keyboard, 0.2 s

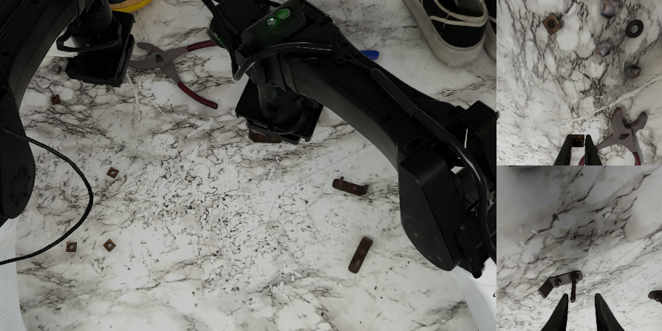R 32 818 352, 1 100 -2, 93 -2 -37, 25. L -202 800 431, 1 100 -3, 19 3 98, 12. Camera 858, -1 94 35, 100 1 0

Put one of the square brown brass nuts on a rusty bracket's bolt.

R> d50 r6 s4 q9 z14 L> d41 s10 i1 e6 x12
